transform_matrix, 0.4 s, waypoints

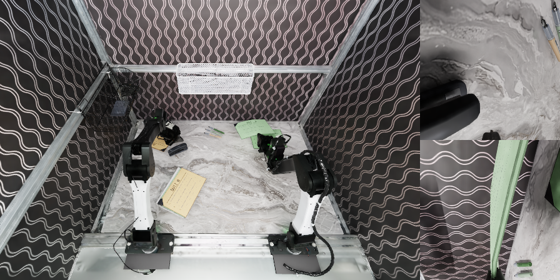R 524 -228 125, 96 20 -17, -17 -4 -98, 3. L 513 217 93, 28 -53 -80, 33 -73 60, 0. Camera -118 53 879, 63 0 -78, 0 -100 0
right matrix: 0.204 -0.168 0.965 0.524 -0.979 -0.043 0.200 -0.228 0.008 -0.985 -0.173 0.125; gripper: 0.003
left matrix: 0.902 0.331 0.276 0.513 0.430 -0.729 -0.532 0.217 0.025 0.599 -0.800 0.093; gripper: 0.000

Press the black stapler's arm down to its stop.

right matrix: 0.051 -0.244 0.968 0.525 -0.999 -0.015 0.049 -0.322 0.003 -0.970 -0.245 0.082; gripper: 0.000
left matrix: 0.905 0.331 0.268 0.514 0.426 -0.728 -0.537 0.216 0.017 0.600 -0.800 0.089
